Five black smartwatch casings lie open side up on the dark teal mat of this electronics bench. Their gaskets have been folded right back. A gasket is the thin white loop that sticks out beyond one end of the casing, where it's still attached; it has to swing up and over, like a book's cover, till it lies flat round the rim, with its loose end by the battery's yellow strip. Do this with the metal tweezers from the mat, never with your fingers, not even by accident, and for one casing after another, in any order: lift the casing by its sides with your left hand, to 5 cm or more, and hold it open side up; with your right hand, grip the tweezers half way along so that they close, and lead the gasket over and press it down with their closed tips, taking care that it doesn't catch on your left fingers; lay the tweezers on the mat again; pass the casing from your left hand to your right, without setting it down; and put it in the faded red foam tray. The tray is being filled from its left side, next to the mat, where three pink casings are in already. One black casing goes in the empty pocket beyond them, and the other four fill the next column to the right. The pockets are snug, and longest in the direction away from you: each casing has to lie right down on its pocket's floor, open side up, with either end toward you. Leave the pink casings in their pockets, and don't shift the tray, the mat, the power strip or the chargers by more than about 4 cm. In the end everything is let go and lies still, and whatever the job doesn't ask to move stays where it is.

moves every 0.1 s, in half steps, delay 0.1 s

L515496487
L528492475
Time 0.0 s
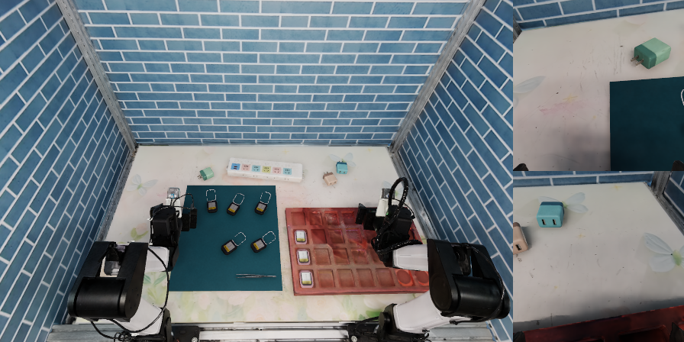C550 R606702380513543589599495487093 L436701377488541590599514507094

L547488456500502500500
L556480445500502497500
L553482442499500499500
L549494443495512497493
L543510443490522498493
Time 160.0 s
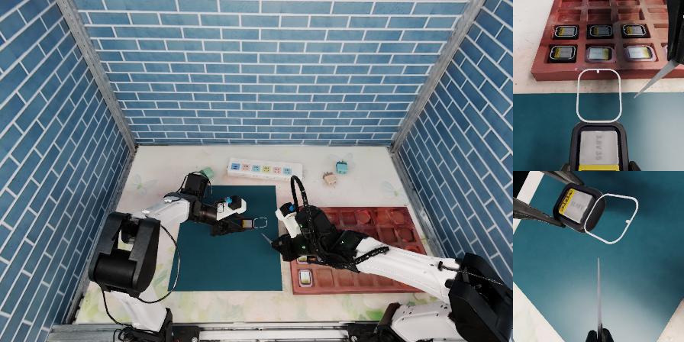C550 R516693339435569530572546551003 L494695357586550502502500400037

hold
R498500504
R497502508
R494504521
R488504532
R485502535
R484498530
R485486516504496499500
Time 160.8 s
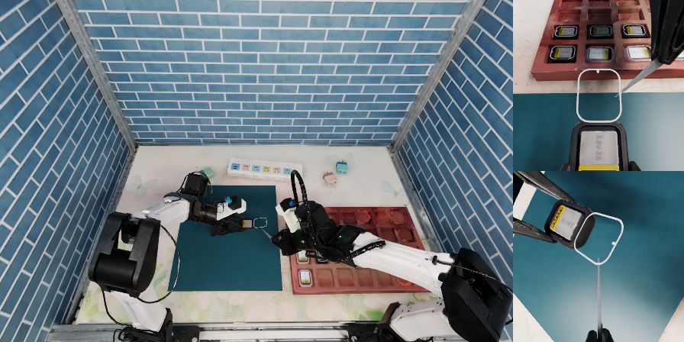C550 R515692344435569531573547549003 L494695357586550502502500400037

R487478509503494497500
R486480502502494496500
R482480497499496496500
R478488496499496496500
R473492494498496494500
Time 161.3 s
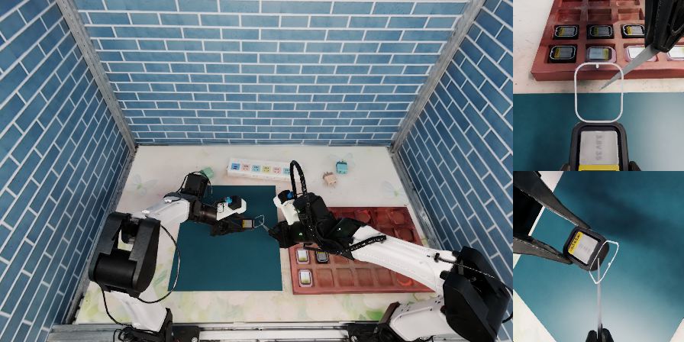C550 R513685347433567532572547551003 L494695357586550502502500400037

R468502491498498494500
R465510491496498493500
R465520491496500493500
R466524495498502494500
R469532495498502494500
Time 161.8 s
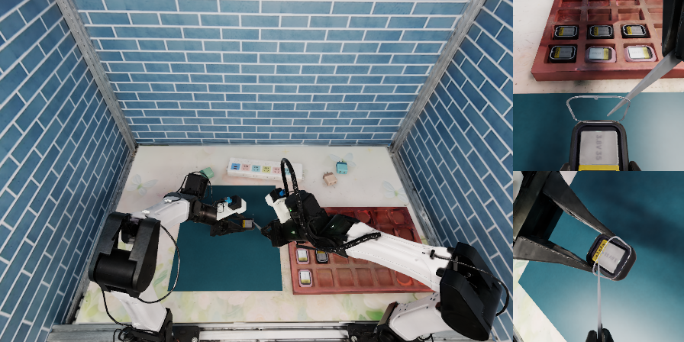C550 R507684345433568530571547552003 L494695357586550502502500400037

R470534497
R472532501
R476530503
R480528504
R484532503
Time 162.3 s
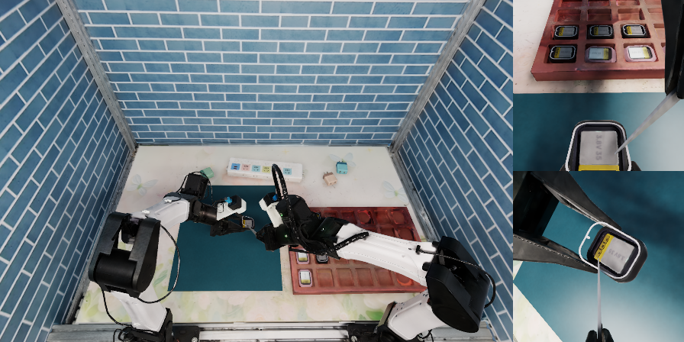C550 R504688344434569529572547551003 L494695357586550502502500400037

R489534499
R492534497
R495532494
R496530496
R496530496
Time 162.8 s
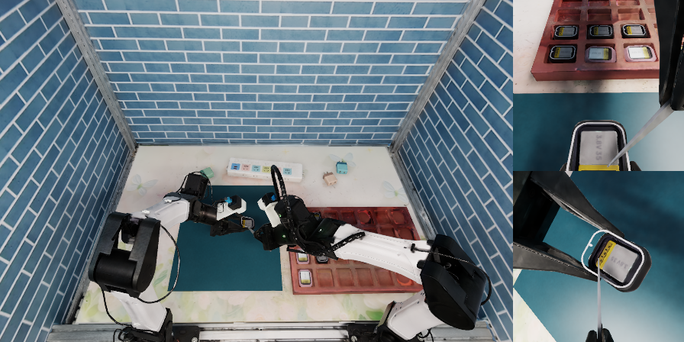C550 R503689345433568530571547551003 L494695357586550502502500400037

R498530494
R498530494
R498526494
R500512497
R501502499
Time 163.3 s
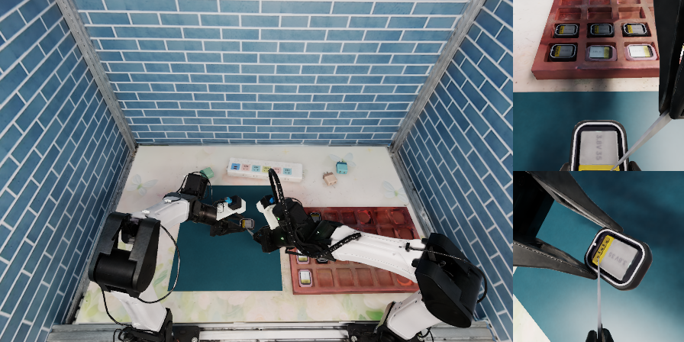C550 R502692345434569531572546552003 L493695357586551502503500400037

R504492496 L503496497
R504484496 L503496497
R504480496 L501496499
R506476495 L501498499
R506476495 L501498499
R504478496 L501496499
R504478496 L501496499
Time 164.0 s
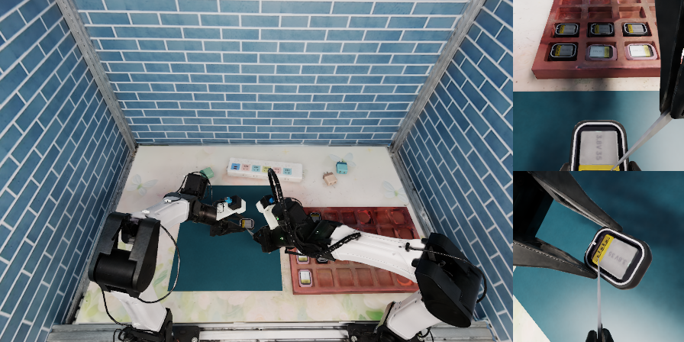C550 R502692345435569530572546551003 L493695357586551502503500400037

R504478496
R503478497
R499482499
R497486503
R496492504
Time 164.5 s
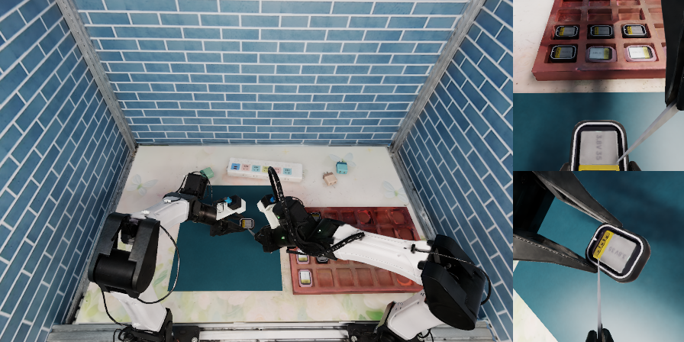C550 R503689344435570530573545551003 L494695357586550502503500400037

R497494503
R497494503
R497496503
R497496503
R497496503
R497496503
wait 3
R508496491
R518494478
R532498461506498498500
R544514445507496493500
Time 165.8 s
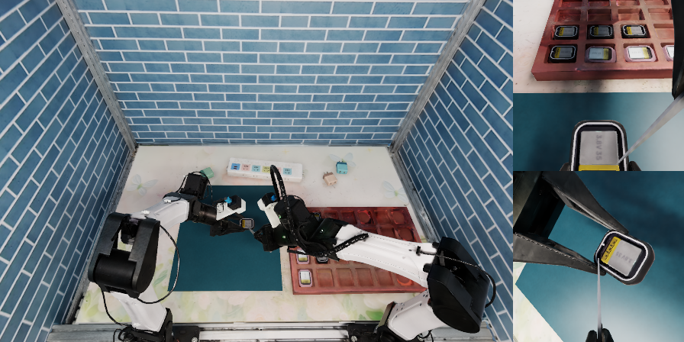C550 R503686343434568531572546552003 L494695357586550502503500400037

R534542451518494484500
R521560466527492476500
R510570481539492471500
R508572488543490470500
R509574495547492469500
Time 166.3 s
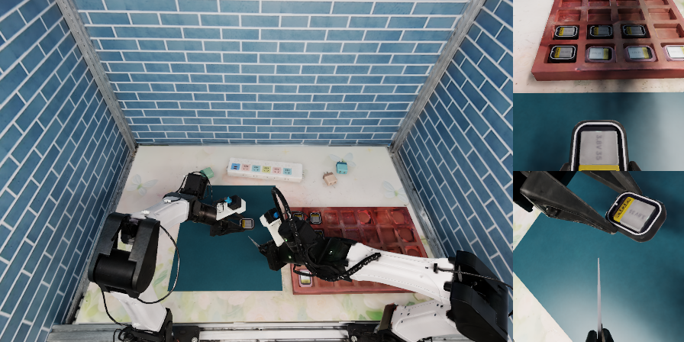C550 R506691333437568538571531563003 L494695357586550502503500400037

R509576498549492468500
R507582502543492470500
R505586506537494475500
R505590514527498482500
R503592516516500488500
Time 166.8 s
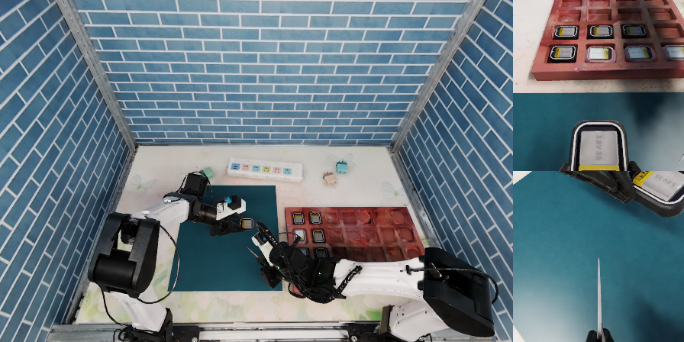C550 R506704332444566550570505572003 L494695357586550502503500400037

R503576513510500494500
R504560507507500496500
R507546505506500498500
R511542504
R514542501503500495500
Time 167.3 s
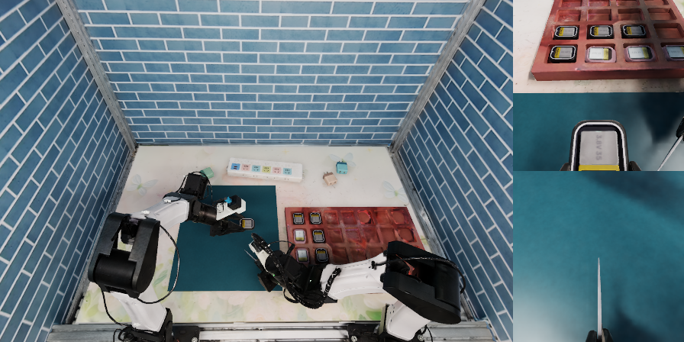C550 R504712334444564553570502572003 L494695357586550502503500400037

R518542500501500492500
R520538498501500492500
R521536497499500490500
R523536496501500489523
R523538496499500487523
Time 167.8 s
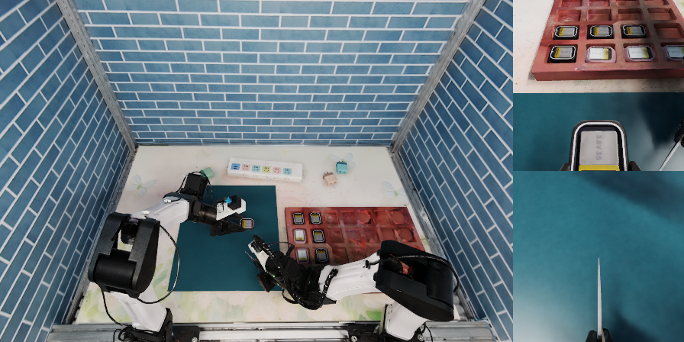C550 R503712334442562553569503572007 L494695357586550502503500400037

R526538496499500487515
R526540496498500486500
R523534496498500489500
R514520498499500493500
R507496499
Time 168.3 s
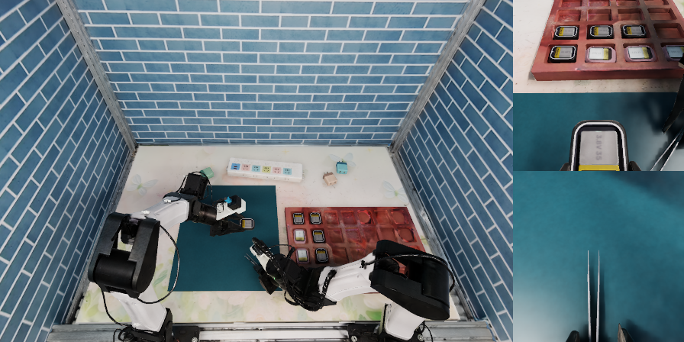C550 R505716333445565553569500572025 L494695357586550502503500400037

R503476500
R503446503
R502414506501498501500
R499404520505484509505
R501416531505472512505
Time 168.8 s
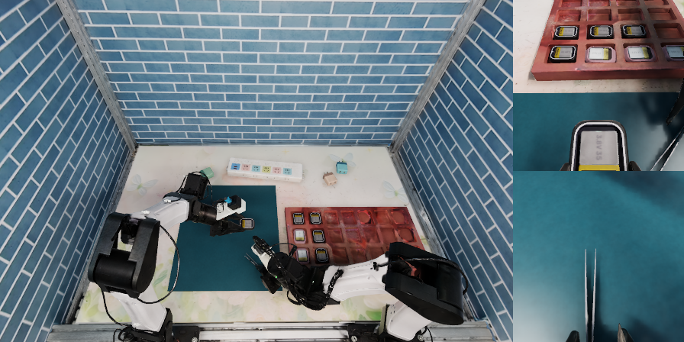C550 R506708334444563553568499573027 L494695357586550502503500400037

R509448537504460510508
R507466532503448513506
R500466524506438516508
R494458521509432522505
R489452518511430525508
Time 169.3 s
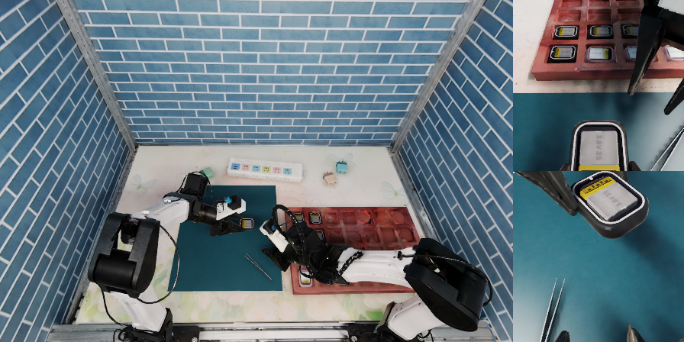C550 R512703346431559542553501585040 L494695357586550502503500400037

R485450519511428528506
R480446520512426529509
R483442520512428529506
R483452502510442523500
R483462493504448520500
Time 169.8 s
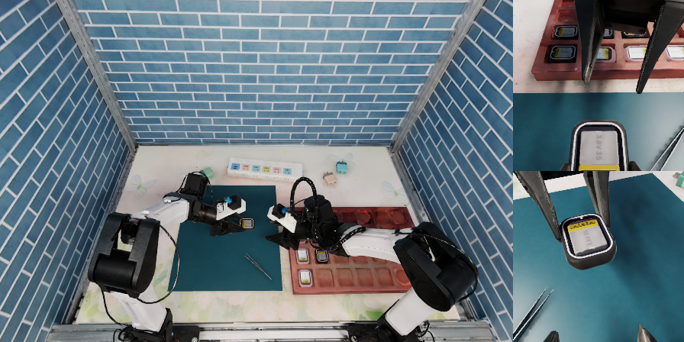C550 R513698355416549523526499597051 L494695357586550502503500400037

R485472489500452516500
R487474498499456514500
R487478498496470511505
R485482489495478510505
R480488483493484507500
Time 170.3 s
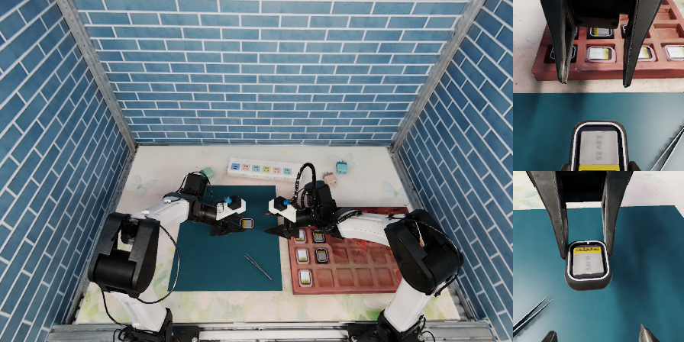C550 R510694358409542506505496600055 L494695357586550502503500400037

R478488490494488505500
R476486494494490505500
R476484491494490505500
R481486490493490504500
R485486489493492504500
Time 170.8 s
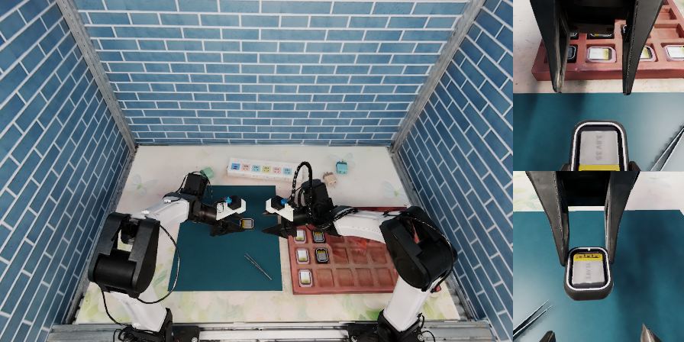C550 R508695359409541504503496600055 L494695357586550502503500400037

R489486488493492504500
R491488487493492504500
R491488487493492504500
R491488487493492504500
R492490488493494504500
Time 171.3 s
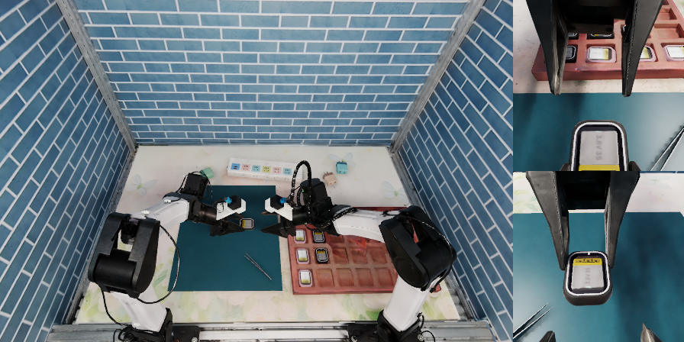C550 R507693359409541503502496600055 L494695357586550502503500400037

R495494488494496502500
R499498493
hold
hold
hold
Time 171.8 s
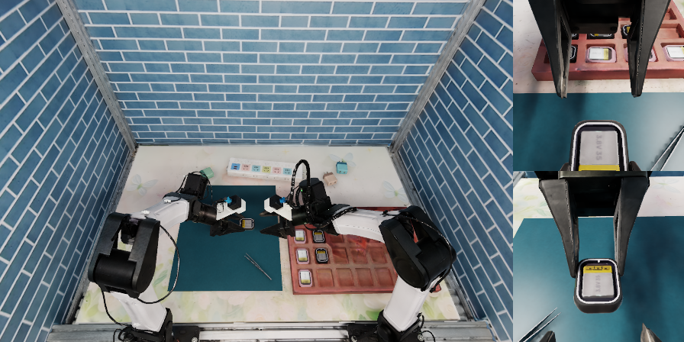C550 R507693357408540500499499600055 L494695357586550502503500400037

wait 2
R494500502
R489500502
R474502501
R463504503
R458504507
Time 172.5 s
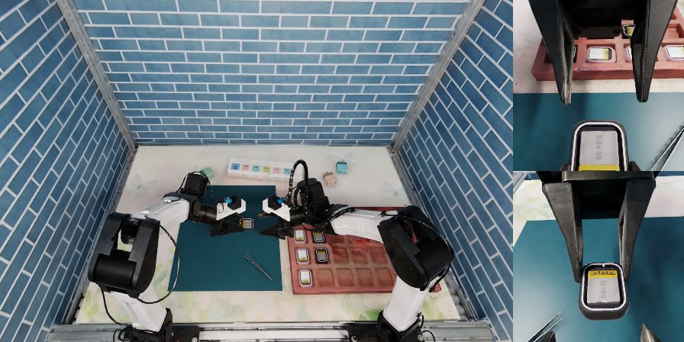C550 R504693356408540497498501600055 L494695357586550502503500400037

R460502512
R469498517506504500500
R475498517506504500500
R483498517506506500500
R488500513506506500500
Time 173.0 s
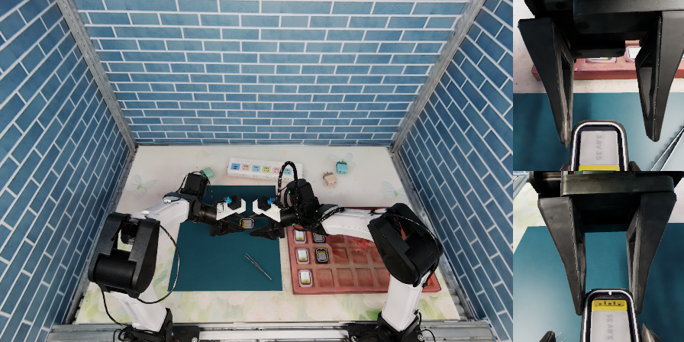C550 R498694356408540496497502600055 L494695357586550502503500400037

R492500512506506500500
R493500514506504500500
R496500514507504499494
R496500514507504499494
R498500513507504499487
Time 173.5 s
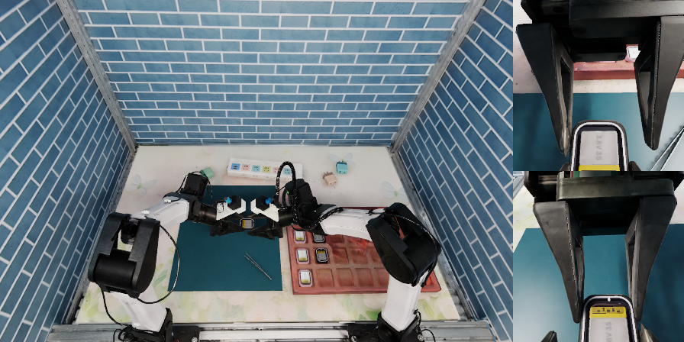C550 R497694356408540497497502600050 L494695357586550502503500400037

R499500511506504500487
R498500510506504500487
R498500504504502502487
R500500503503500500487
R500500503503500500487
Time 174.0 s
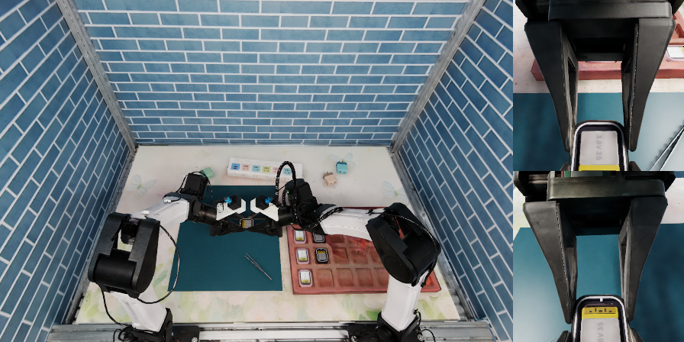C550 R497694357408540499499500600036 L494695357586550502503500400037

R499500501503500500494
R499500501503500500494
R499500501503500500494
R500500503503500500504
L500500500500500500520
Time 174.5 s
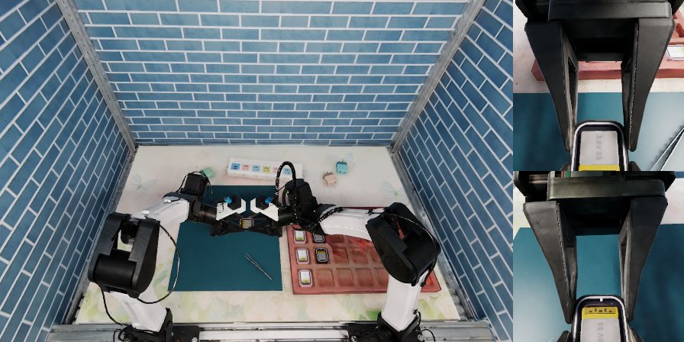C550 R497694357408540499499500600036 L493695357586550502503500400037

L500500500500500500520
L500500500499500501513
hold
R502500496
R502500496 L500504497
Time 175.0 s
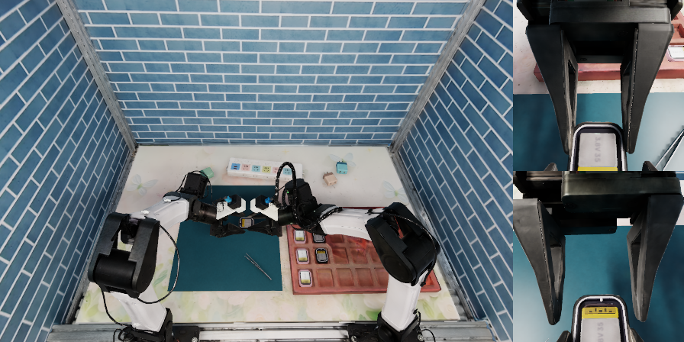C550 R497694358408540500499498600036 L494694357586550503503501400056

R502500496 L499506496
R502500496 L500504497
L487502498
L479500497
R510500496 L455494497
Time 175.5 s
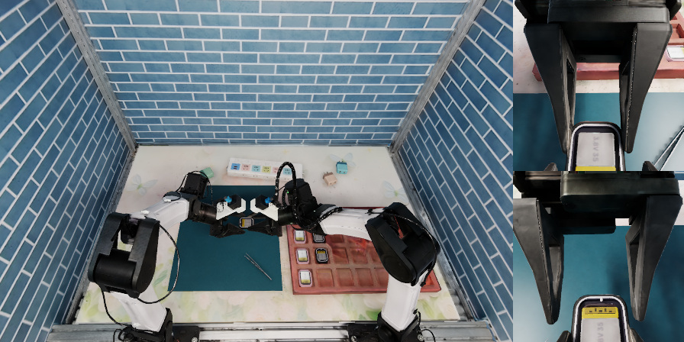C550 R497694358408540500499498600036 L493695357586551502503499400056

R519500497 L436488500503498500500
R537502491497506500500 L426480498503486497500
R553502485497512500500 L427478490500478497500
R565500477497528500500 L433472485502468496500
R565486480501542501500 L436464485503460497500
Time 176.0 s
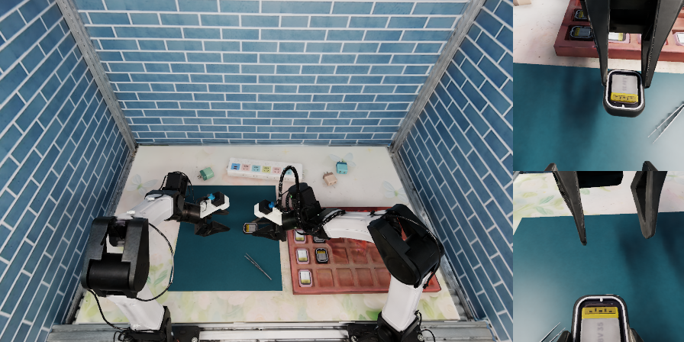C550 R503698353410543501502502600036 L478693358584552513516499401056

R561480481504552504500 L438466491503456497500
R559480488505558503500 L438470499503454497500
R555482489504562504500 L449482505501462499500
R555484489504564504500 L461492505500470500500
R559484491504566504500 L478498506500482503500
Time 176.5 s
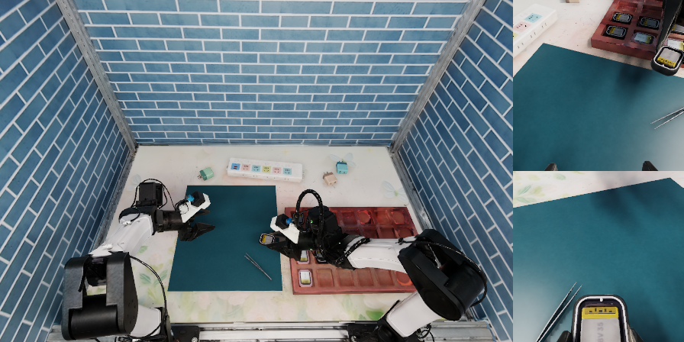C550 R515699344415546526531503595036 L467687357580550534540499408056

R563486495504566504500 L489500502500488503500
R565488496503568503500 L493500501503492503500
R570490494501568504500 L494500500503494503500
R574496490500570503500 L494502500504496502500
R581506489496572501500 L494502500
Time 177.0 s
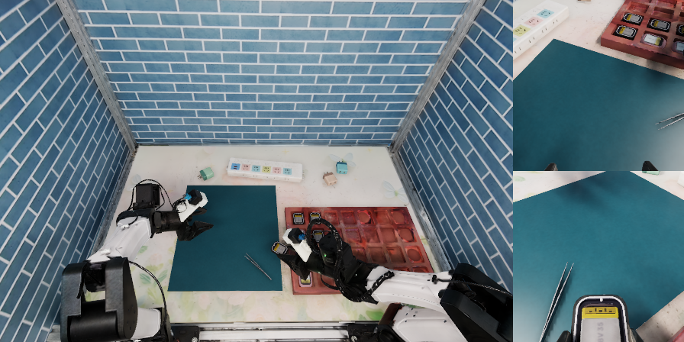C550 R524698336427545552558501581036 L466687357578550537543498410056

R587514487494574500500 L496500498
R593520487495574497500
R597524486493576495500
R603526486495578494500
R607526485495578494500
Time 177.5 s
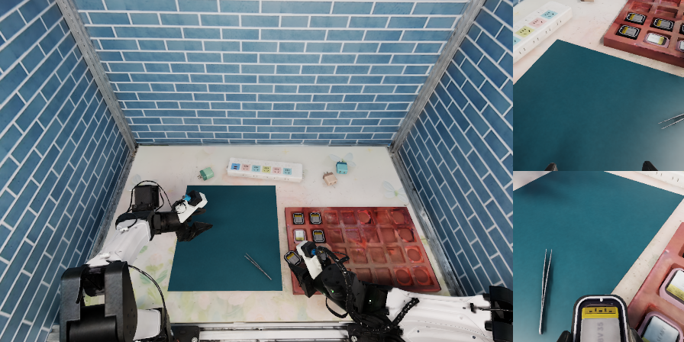C550 R534699328447548570581504559036 L466687357578550539544500410056

R610524485496580493500
R608514487500580494500
R600502489504576499500
R585494500508564501500
R582498502510556499500
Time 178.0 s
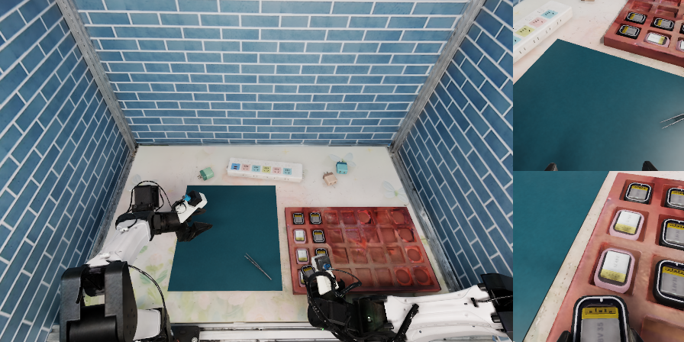C550 R545704321473555579595502531036 L466687357577550539544500410056

R574494502513548499500
R561490499513540502500
R551486503514532501500
R542488511515524502500
R530490513515518502500
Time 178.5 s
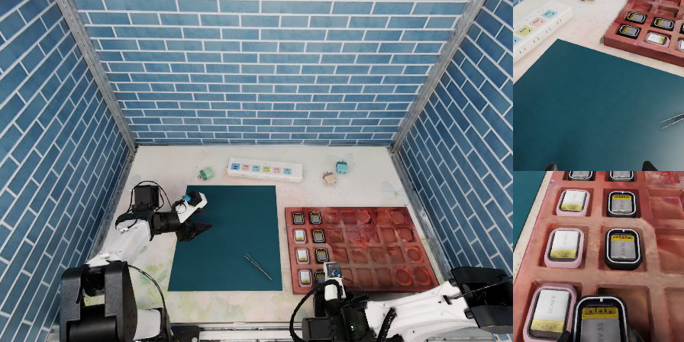C550 R554707318494557582600500508036 L466687357577550539544500410056

R525494516514512501500
R520494514516510500500
R519496515514506498500
R517498517516504497500
R515494516514504498500
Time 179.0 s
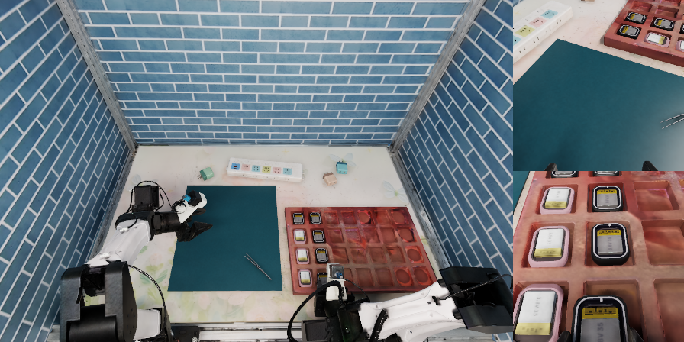C550 R555709318496557582600502503036 L466687357577550539544500410056

R517492517514502495500
R517488517514502495500
R519488515514502495500
R519488515514502495500
R519488515514502495500
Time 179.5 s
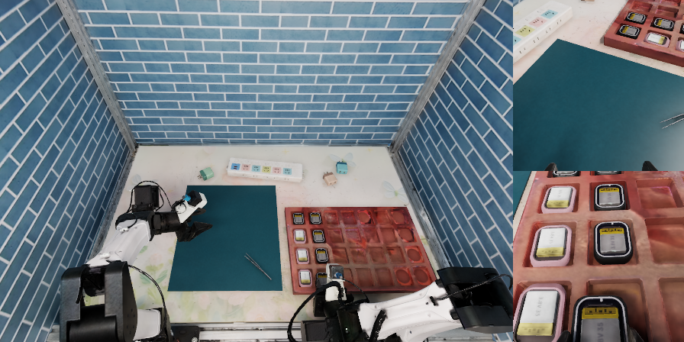C550 R554710318496556583600503503036 L466687357577550539544500410056

R518488514513502494500
R512488511510502496500
R508490506506502498500
R505494503
R506498500
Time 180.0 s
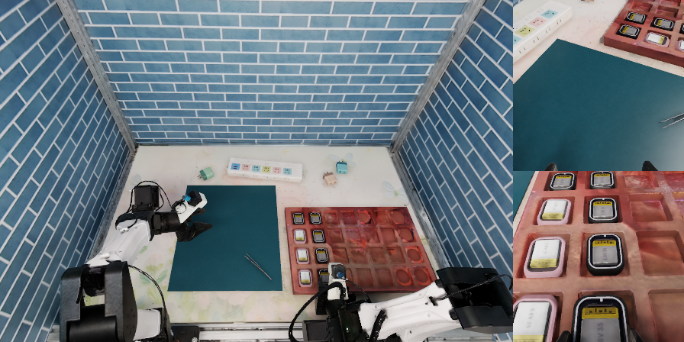C550 R556708320497552586600501503036 L466687357577550538544500410056

hold
hold
hold
hold
hold
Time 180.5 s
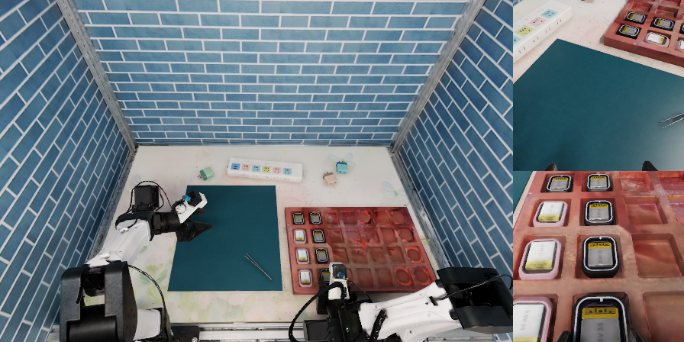C550 R557708320498551586600500502036 L466687357578550538544500410056

hold
R497502500
R497504500
R497508503
R496512504
R497518505499498501500
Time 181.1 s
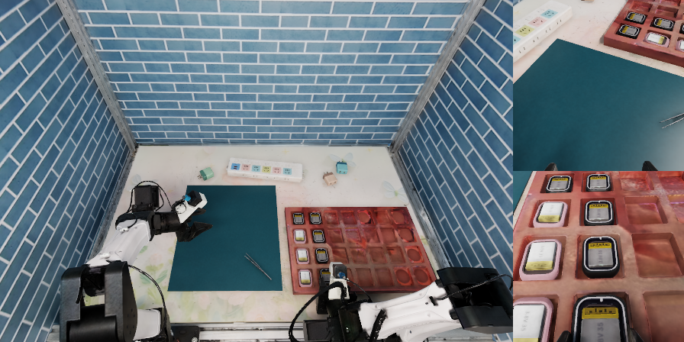C550 R557708321498551586600501501036 L466687357578550538544500410056

R500520506
R500520506
R496518504
R494516502
R497514503
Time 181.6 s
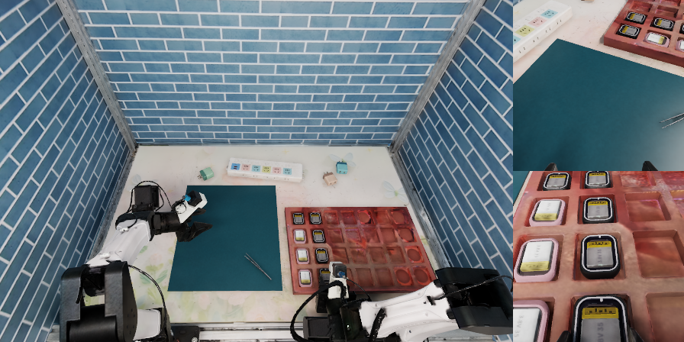C550 R557710322498551586600502502036 L466687357578550538544500410056

R497512503
R499510501
R497508500
R500508500
R501508499499496496514
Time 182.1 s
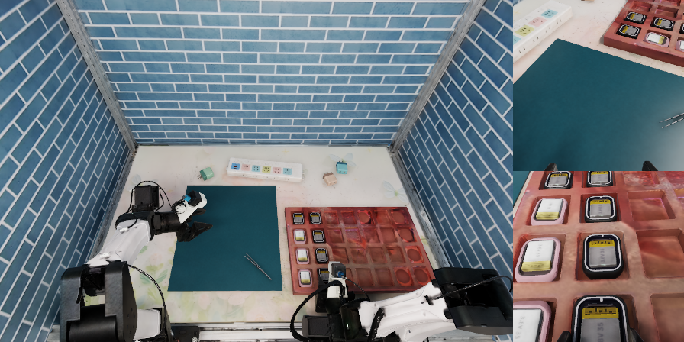C550 R556711322497551586600502502036 L466687357578550538544500410056

R501508499500498497512
R500506500499498499508
hold
hold
hold
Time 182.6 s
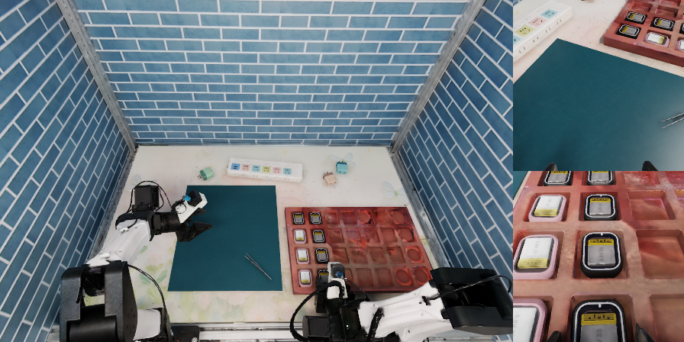C550 R557712322497551586600499503048 L466687357578550538544500410056

R499492499
R500482497
R500454497
R499430496499498499500
R490408485495488497508
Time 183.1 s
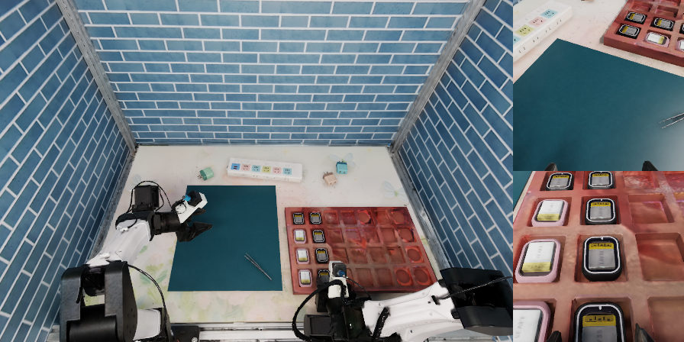C550 R556708322496551586600502503048 L466687357578550538544500410056

R490400474491480492508
R491402463485466486515
R491406454483460481511
R497430460484464479509
R499450466489470478500
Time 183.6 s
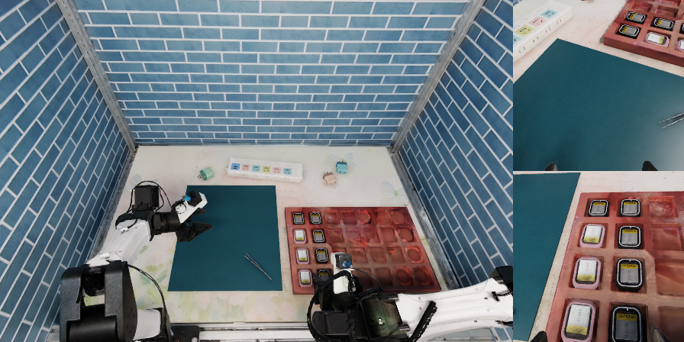C550 R551687316479557579598508520067 L466687357578550538544500410056

R506478479493480480500
R505490488495488486500
R503494492498494491500
R499492493497496497500
R498490494
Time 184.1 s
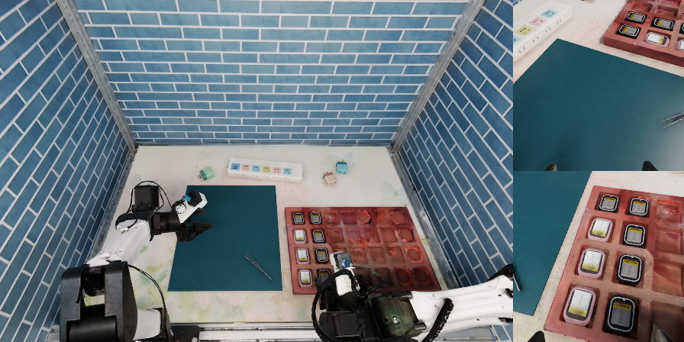C550 R552685315478561576596501526069 L466687357578550538544500410056

R495488494
R496490496
R497492497
hold
hold
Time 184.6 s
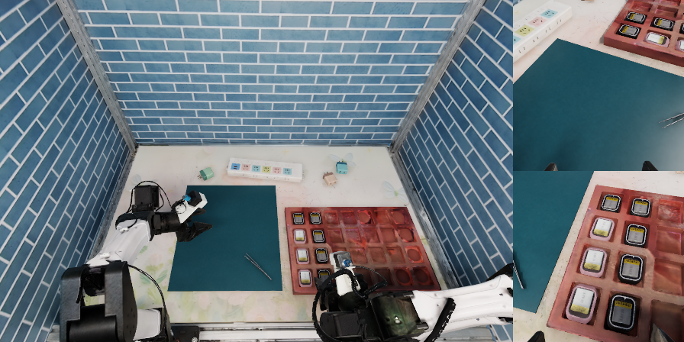C550 R552684314478562576596501528069 L466687357578550538544500410056

hold
hold
hold
hold
hold
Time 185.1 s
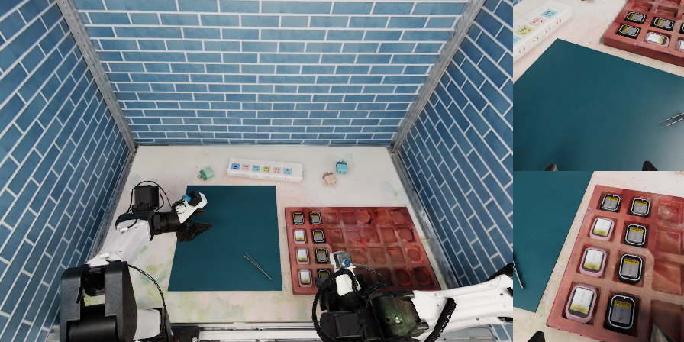C550 R552684314478562576596501528069 L466687357578550538544500410056

hold
hold
hold
hold
hold
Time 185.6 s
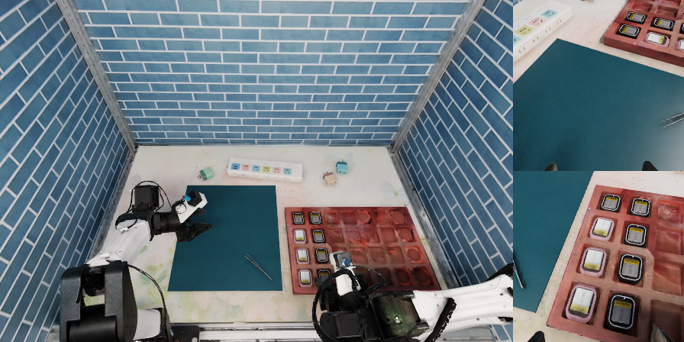C550 R552684314478562576596501528069 L466687357578550538544500410056

hold
hold
